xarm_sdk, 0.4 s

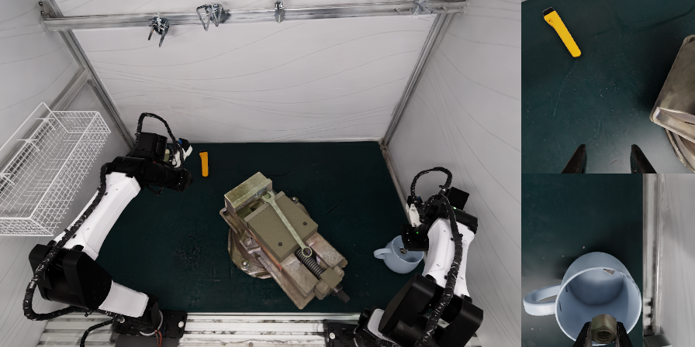R 237 -449 130, 25 -12 -96, 0 -99 12, 18. L 373 245 218, 52 -19 -83, -34 -94 0, 36. Camera -118 -63 870, 63 8 -78, 8 -100 -4
right.set_servo_cartesian([237.2, -449.4, 130.1, 172.8, -14.2, 1.8])
right.set_gripper_position(170)
left.set_servo_cartesian([373.4, 244.7, 218.2, 179.8, -33.9, -19.7])
left.set_gripper_position(332)

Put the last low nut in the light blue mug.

right.set_servo_cartesian([236.9, -452.0, 92.5, 172.5, -7.5, 1.7])
right.set_gripper_position(0)
left.set_servo_cartesian([373.4, 244.6, 218.3, 179.9, -34.0, -19.7])
left.set_gripper_position(333)
